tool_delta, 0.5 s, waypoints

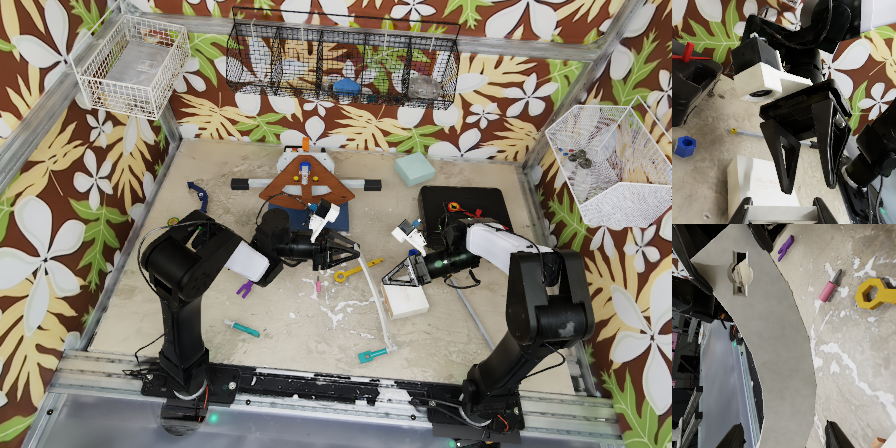R 142 760 378, -90 41 -14, 31 83 46, 46. L 60 727 433, 100 1 -7, -6 -50 -86, 35. Camera 876, 2 82 57, 100 -3 0

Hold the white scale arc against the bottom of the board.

R492501477500496501501 L500500500500500500465
